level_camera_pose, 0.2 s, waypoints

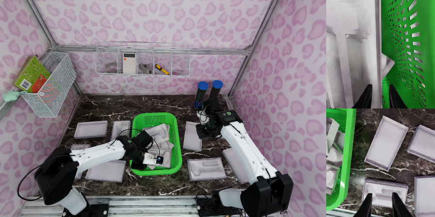R 199 668 400, -7 95 32, 97 0 22, 28. L -83 809 304, 26 96 4, -15 8 -99, 25. Camera 876, 1 77 64, 100 -1 0
R550667350493595532597500522028 L479702326526596504485508401025

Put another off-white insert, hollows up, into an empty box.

R550667350493595531597500522029
